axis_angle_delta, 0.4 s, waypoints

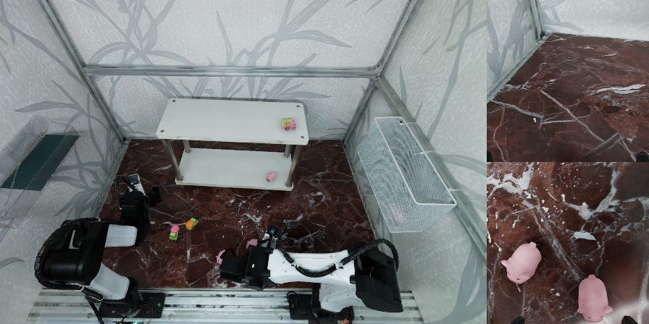R 134 -124 92, 53 -16 -83, -35 -94 -4, 59. L 385 355 98, 89 34 -30, 34 -94 -6, 91. Camera -110 -52 894, 62 0 -78, 1 -100 0

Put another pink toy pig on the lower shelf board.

right position: -3.2 -0.9 -2.0; rotation: -0.80 0.13 0.58 3.8; gripper: 6.0
left position: 0.0 0.0 0.0
